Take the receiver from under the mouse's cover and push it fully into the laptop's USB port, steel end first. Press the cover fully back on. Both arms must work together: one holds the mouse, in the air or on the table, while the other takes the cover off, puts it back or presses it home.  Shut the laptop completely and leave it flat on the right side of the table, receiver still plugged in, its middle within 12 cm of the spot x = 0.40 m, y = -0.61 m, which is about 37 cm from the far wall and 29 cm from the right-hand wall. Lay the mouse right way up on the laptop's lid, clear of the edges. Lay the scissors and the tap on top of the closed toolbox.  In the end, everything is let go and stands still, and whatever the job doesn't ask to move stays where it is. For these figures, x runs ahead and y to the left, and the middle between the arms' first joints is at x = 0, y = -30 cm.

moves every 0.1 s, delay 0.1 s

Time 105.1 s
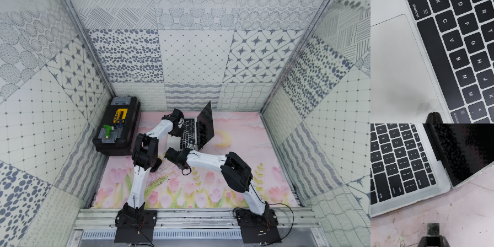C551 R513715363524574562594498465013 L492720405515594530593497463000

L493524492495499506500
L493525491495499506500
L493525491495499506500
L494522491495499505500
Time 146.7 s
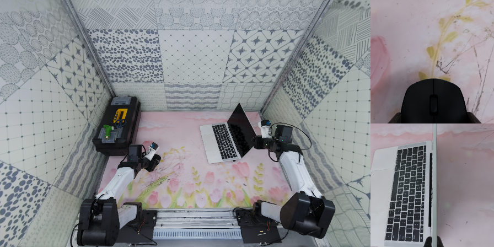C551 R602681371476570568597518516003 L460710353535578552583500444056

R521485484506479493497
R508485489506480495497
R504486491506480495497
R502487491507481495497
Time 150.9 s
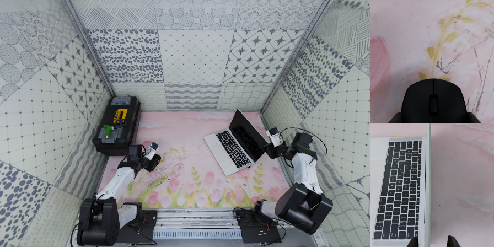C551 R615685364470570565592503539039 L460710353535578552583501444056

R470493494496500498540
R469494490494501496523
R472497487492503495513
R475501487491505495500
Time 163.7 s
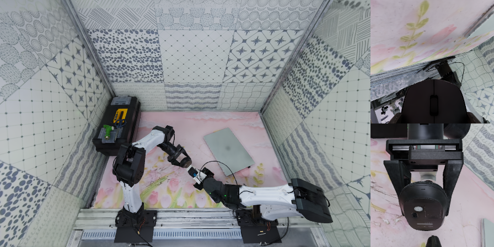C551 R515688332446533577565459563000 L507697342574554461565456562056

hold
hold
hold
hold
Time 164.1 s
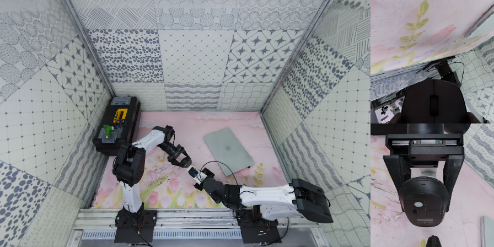C551 R515688331447534577565459563000 L507697342574554461565456562056

R509493490
R518485481500501501500
R523480476
R533488486498507501500
R543502498495512499500
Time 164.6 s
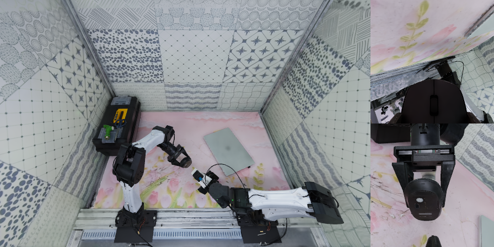C551 R520681325444531577566462564000 L507697342574554461565456562056

R547511504494515498500
R549513506493515498500 L507501502505502500490
R549512508493516499500 L514500505509505501490
R551512509493516500500 L520500507513507501490
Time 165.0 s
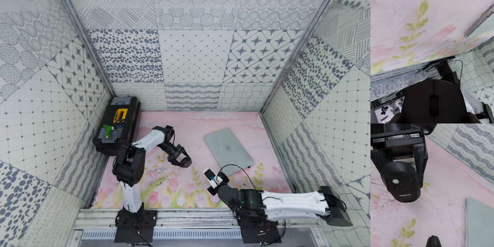C551 R533681325452534581575467558000 L507697342574554461565455561056

R538511507495512499500 L517502506511506502490
R538512507495512498500 L516506506512506503490
R540511507494513499500 L516509507512506504490
R547511508493515499500 L520508509515508504490
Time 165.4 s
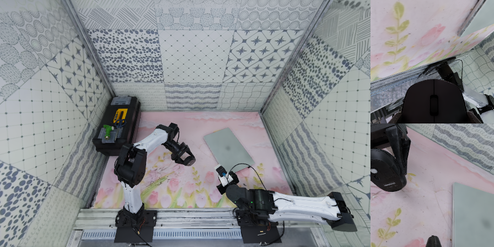C551 R545681327461536585583474550000 L512695343573558463568448552056

R536511506495511498500 L517508508512506504490
R537510505495511499500 L516510508513506504490
R539511506494512499500 L517511509514507504490
R547511506493514499500 L521510511516508504490
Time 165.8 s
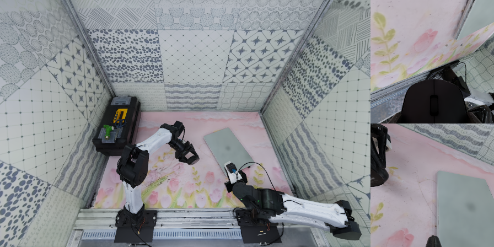C551 R557682329470539587589479540000 L517694345569563465572444542056

R533509503494509499500 L517509510514507503490
R531511501493508499500 L517509510515507503490
R534511502492508500500 L517509511516507503490
R542509504491510502500 L522509512517508503490
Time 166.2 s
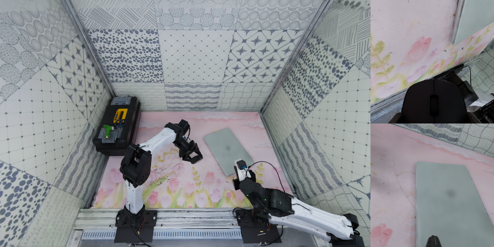C551 R569683331482542589595483527000 L522695346566568467575441531056

R528508501493506500500 L518509510514507503490
R523510500492502499500 L518509511515507503490
R523509500491501500500 L518509512516507503490
R536507503492506502500 L522508513519508503490
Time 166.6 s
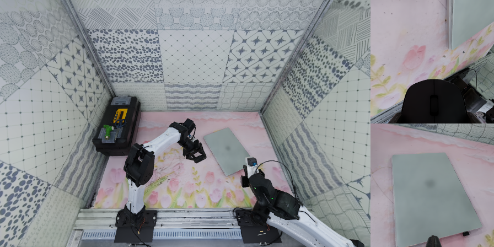C551 R582685333494546589599488513000 L527695348563572470578440519056

R519505500493500501500 L519507511516507502490
R512504500493496502500 L519507512516507502490
R512503502494495503500 L520508514517507502490
R528500505494501504500 L524508516519508503490
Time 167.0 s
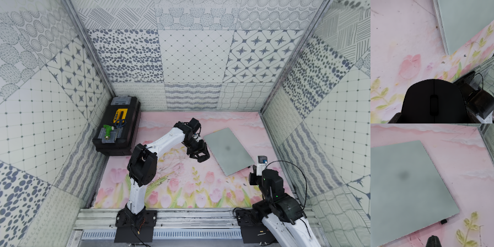C551 R596687334506552585600492498000 L532695349560576474579440507056

R512497505497496503500 L520507513516506502490
R507494509497492503500 L520506513517507502490
R509490512499492504500 L520507514518507502490
R528489512499501504500 L525506516520508502490
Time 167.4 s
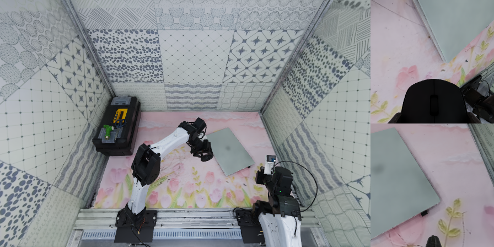C551 R606691334513560579599495487000 L537695351557579479580441494056

R517487512501498502500 L521506513516506502490
R516485514502496501500 L521507514517507501490
R522483516503499501500 L522507516518507501490
R537484515501505502500 L525506517520508501490
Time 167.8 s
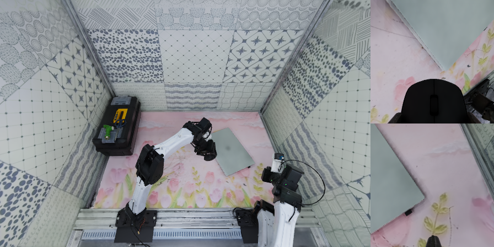C551 R615692335517566574598499479000 L542695353555582484580443482056

R526486514 L522506515517506501490
R512484513504497498500 L526507515520508501490
R501482511506494497500 L531509519523510501490
R499483510506494497500 L538512522528512501490
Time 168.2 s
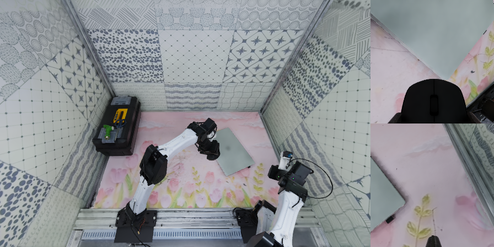C551 R624693336520569569596502470000 L547696355552585490579447469056

R499483509505495497500 L541515522529513501490
R499484508505495497500 L541518522530513502490
R500487507504496498500 L541517524531513501490
R500493505503497499500 L541517526532512500490
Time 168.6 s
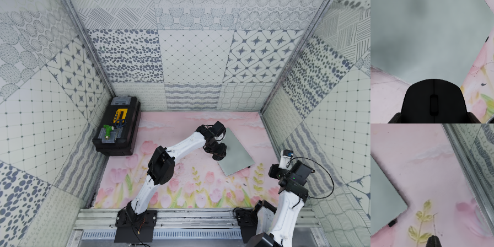C551 R624690337519566573596501474000 L557701357550587500574458448056

R499498502 L542515526532512500490
L543514527532512499490
L545512527533513499490
R501501499 L542511526531512498490
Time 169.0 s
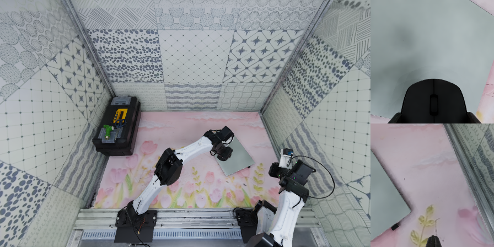C551 R623688339518564575597501477000 L567707361548587512566473430056

L540510524530511498490
L530504521523507497490
L527502519521505497490
L526501518519504496490
